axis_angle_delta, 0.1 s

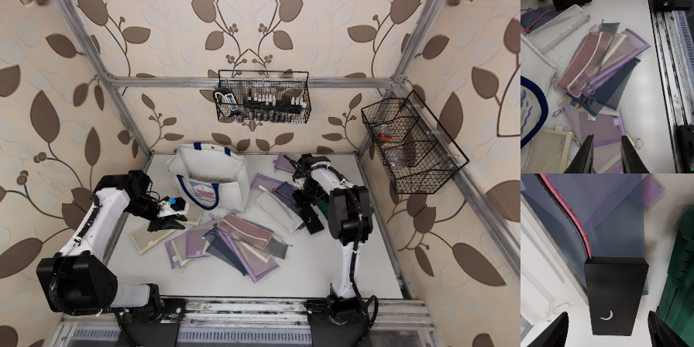R 377 -237 70, -7 0 -100, 38 -93 -2, 71. L 221 210 216, -1 -66 -75, -100 2 0, 25. Camera -122 -57 896, 63 1 -78, 1 -100 -1

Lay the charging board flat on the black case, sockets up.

right position: 1.0 -0.1 0.0; rotation: 0.01 -0.92 -0.38 3.7; gripper: 7.2
left position: 0.0 0.0 0.0; rotation: -0.90 0.42 0.07 0.1; gripper: 2.4
